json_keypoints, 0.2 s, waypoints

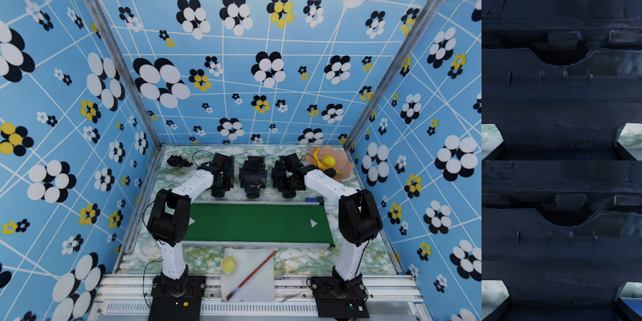R 416 -163 75, 37 1 -93, 2 -100 0, 77. L 416 178 76, 37 -1 -93, -4 -100 0, 77. Camera -105 70 923, 62 0 -78, 1 -100 0
{"right": {"points": [371.3, -163.5, 186.8, 414.5, -114.1, 75.2, 416.8, -211.4, 75.5]}, "left": {"points": [371.4, 179.8, 186.9, 414.4, 130.0, 75.5, 418.3, 226.8, 75.9]}}

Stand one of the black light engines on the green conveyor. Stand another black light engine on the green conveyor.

{"right": {"points": [371.3, -163.9, 226.8, 415.2, -134.7, 115.4, 416.3, -190.7, 115.2]}, "left": {"points": [362.0, 180.6, 227.1, 405.2, 150.5, 115.7, 407.6, 206.2, 115.6]}}
